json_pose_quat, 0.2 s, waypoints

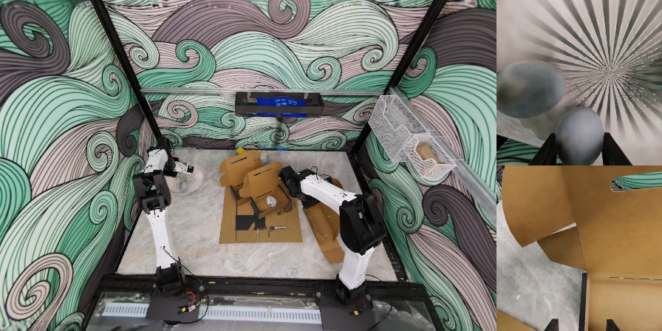R 354 -232 109, 33 -58 -75, -93 -33 -15, 44. L 524 463 39, 29 10 -95, -96 5 -29, 40. Camera -139 30 882, 65 4 -76, 5 -100 -1
{"right": {"position": [0.354, -0.232, 0.109], "rotation": [0.142, 0.747, -0.562, 0.324], "gripper": 0.044}, "left": {"position": [0.524, 0.463, 0.039], "rotation": [0.139, -0.688, 0.709, -0.066], "gripper": 0.040}}

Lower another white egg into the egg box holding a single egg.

{"right": {"position": [0.351, -0.224, 0.135], "rotation": [0.080, 0.790, -0.480, 0.374], "gripper": 0.045}, "left": {"position": [0.525, 0.463, 0.039], "gripper": 0.036}}
